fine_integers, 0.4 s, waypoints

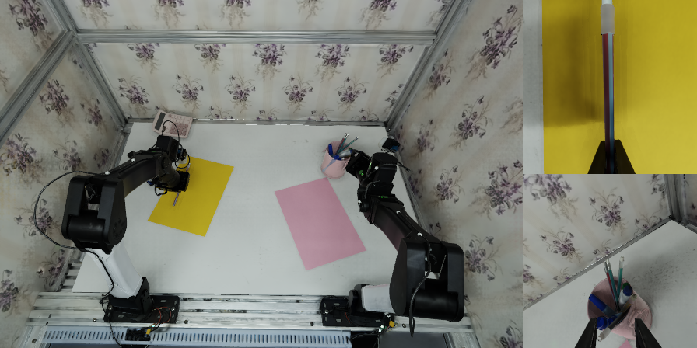R 426 -334 185, 94 -5 -34, -22 -84 -50, 31. L 388 257 39, 26 -5 -96, -14 -99 1, 4. Camera -118 -30 868, 57 0 -82, 1 -100 1
42648,-33414,18475,-22455,7115,-16047,3057,38837,25719,3950,30754,-2201,4091,368

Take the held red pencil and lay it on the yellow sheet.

42862,-33465,18754,-22360,7132,-16087,3164,38512,25968,2065,30900,-2169,3769,0
